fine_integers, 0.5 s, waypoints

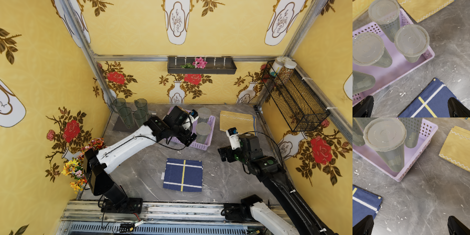R 252 -215 197, 66 24 -72, 34 -94 -1, 90. L 302 -11 251, 45 -46 -77, -73 -69 -1, 89. Camera -120 16 883, 63 4 -78, 6 -100 -1
25217,-21509,19730,-27511,-4743,-11179,8962,30169,-1115,25063,25038,-10868,9157,8949

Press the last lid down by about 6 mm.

25205,-21475,19730,-27504,-4692,-11167,8997,28432,691,25388,25179,-10885,8911,8996
